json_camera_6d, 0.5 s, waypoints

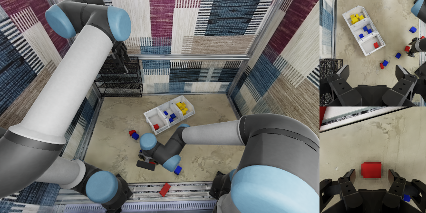R -50 333 815, 1 63 77, -97 -19 16, 62. L -152 -189 626, 28 60 75, 2 77 -63, 85. Camera 884, -1 -63 -77
{"right": {"position": [-0.050, 0.333, 0.815], "rotation": [-0.249, 0.750, -0.613, -0.968, -0.188, 0.164], "gripper": 0.062}, "left": {"position": [-0.152, -0.189, 0.626], "rotation": [0.958, -0.198, -0.206, 0.024, 0.773, -0.634], "gripper": 0.085}}

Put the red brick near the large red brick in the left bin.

{"right": {"position": [-0.050, 0.346, 0.831], "rotation": [-0.249, 0.751, -0.612, -0.969, -0.189, 0.161], "gripper": 0.023}, "left": {"position": [-0.152, -0.189, 0.626], "rotation": [0.958, -0.198, -0.206, 0.024, 0.773, -0.634], "gripper": 0.085}}
